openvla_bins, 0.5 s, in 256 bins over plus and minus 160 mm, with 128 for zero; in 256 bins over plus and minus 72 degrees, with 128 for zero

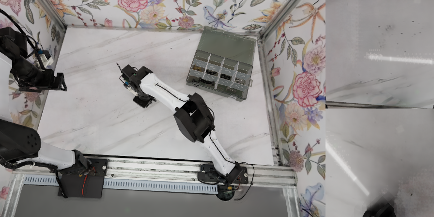R -77 -32 828, 0 32 95, 57 -78 26, 17. L -426 -75 648, 0 32 95, 100 -4 2, 95. Camera 792, 0 -31 -95

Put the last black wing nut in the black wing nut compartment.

128 126 124 128 128 128 0 128 128 128 128 128 128 255
